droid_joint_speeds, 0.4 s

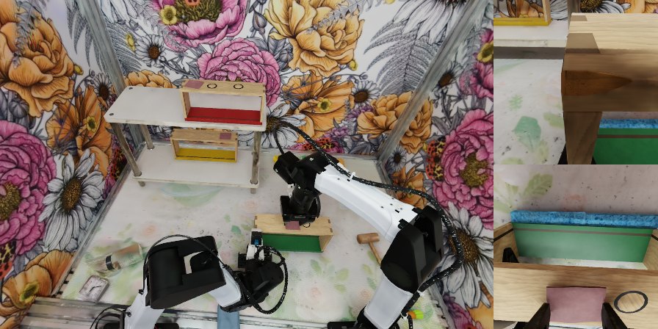R joints 34 101 93 -81 -1 35, 266 -119 150, 0 2 -100, -1 -100 -2, 43. L joints -72 117 40 47 -67 -28, 261 -7 50, 98 -4 -20, -5 -100 0, 7. Camera -113 50 790, 69 -3 -72, -1 -100 4

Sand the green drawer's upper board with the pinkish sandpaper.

[0.18, 0.20, 0.25, -0.05, 0.02, 0.18, 0.66, 0.01, -0.01, -0.02, 0.02, 0.01, 0.02, 1.00]
